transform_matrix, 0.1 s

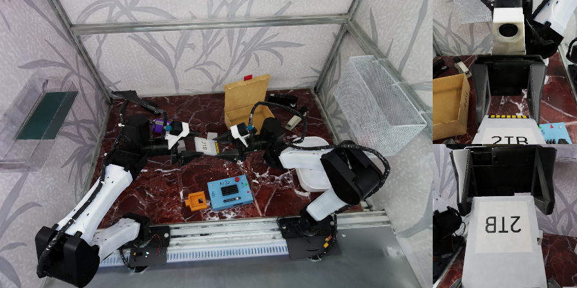R 217 13 244, -11 99 4, 99 11 10, 56. L 208 76 287, 15 -97 -21, -98 -13 -12, 71. Camera -199 32 872, 57 -2 -82, -6 -100 -2
right matrix: -0.092 0.989 -0.113 0.217 -0.048 0.109 0.993 0.013 0.995 0.097 0.038 0.244; gripper: 0.056
left matrix: -0.089 -0.984 0.155 0.208 -0.223 -0.132 -0.966 0.076 0.971 -0.120 -0.207 0.287; gripper: 0.071

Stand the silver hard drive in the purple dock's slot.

right matrix: -0.093 0.989 -0.113 0.217 -0.049 0.109 0.993 0.013 0.994 0.098 0.038 0.244; gripper: 0.014
left matrix: -0.086 -0.984 0.159 0.209 -0.225 -0.136 -0.965 0.075 0.971 -0.119 -0.209 0.283
